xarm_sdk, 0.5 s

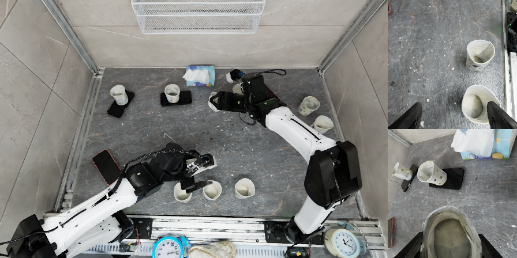R 463 -36 152, 46 65 -60, 28 -75 -59, 57. L 182 14 149, 15 -78 -61, -97 -22 4, 77. Camera 23 36 842, 42 3 -91, 2 -100 -2
right.set_servo_cartesian([463.3, -35.7, 151.8, -135.6, -32.2, -6.9])
right.set_gripper_position(529)
left.set_servo_cartesian([182.1, 14.2, 148.8, 176.5, -52.1, -74.5])
left.set_gripper_position(716)

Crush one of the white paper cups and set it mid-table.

right.set_servo_cartesian([511.3, -31.2, 67.9, -175.4, -34.8, 24.1])
right.set_gripper_position(482)
left.set_servo_cartesian([114.6, 38.5, 105.5, 180.1, -28.5, -66.8])
left.set_gripper_position(849)
